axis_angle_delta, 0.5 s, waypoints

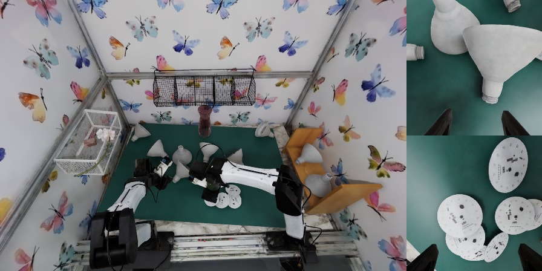R 205 28 98, 19 -5 -98, 93 -33 19, 92. L 280 266 85, 56 -39 -73, -61 -79 -4, 57. Camera -149 81 885, 66 0 -75, 0 -100 1

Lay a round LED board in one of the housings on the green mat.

right position: -1.8 1.6 -2.0; rotation: -0.67 0.58 0.47 13.0
left position: -0.2 -1.7 0.0; rotation: 0.02 0.37 -0.93 7.7; gripper: 5.6
